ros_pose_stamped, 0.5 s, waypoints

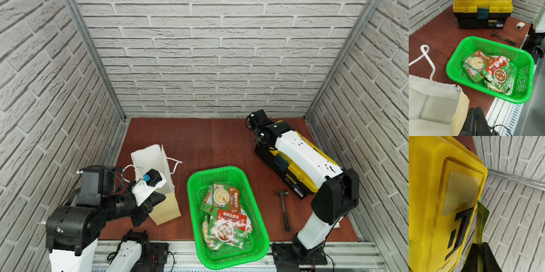R 412 -269 251, 56 -66 -49, 51 -20 84, 4. L 94 189 331, 41 -66 -62, -85 -53 1, 0. Camera -121 59 883, 63 1 -78, 1 -100 0
right_pose: {position: {x: 0.4117, y: -0.2695, z: 0.2510}, orientation: {x: 0.765, y: 0.401, z: 0.111, w: 0.491}}
right_gripper: {position: 0.0042}
left_pose: {position: {x: 0.0937, y: 0.1886, z: 0.3306}, orientation: {x: 0.790, y: -0.433, z: 0.378, w: 0.213}}
left_gripper: {position: 0.0000}

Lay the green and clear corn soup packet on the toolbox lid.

right_pose: {position: {x: 0.4255, y: -0.2708, z: 0.2363}, orientation: {x: 0.758, y: 0.378, z: 0.119, w: 0.518}}
right_gripper: {position: 0.0000}
left_pose: {position: {x: 0.0938, y: 0.1887, z: 0.3307}, orientation: {x: 0.788, y: -0.434, z: 0.380, w: 0.215}}
